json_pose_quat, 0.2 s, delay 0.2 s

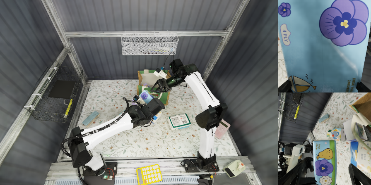R 361 -39 301, -8 83 -56, 51 -44 -74, 83. L 271 -14 243, 68 -27 -68, 37 -67 64, 86. Camera -124 68 881, 63 -1 -77, -3 -100 -1
{"right": {"position": [0.361, -0.039, 0.301], "rotation": [0.462, -0.845, -0.253, -0.089], "gripper": 0.083}, "left": {"position": [0.271, -0.014, 0.243], "rotation": [0.266, 0.862, 0.308, 0.301], "gripper": 0.086}}

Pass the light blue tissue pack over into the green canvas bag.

{"right": {"position": [0.361, 0.003, 0.278], "rotation": [0.462, -0.839, -0.267, -0.105], "gripper": 0.084}, "left": {"gripper": 0.045}}
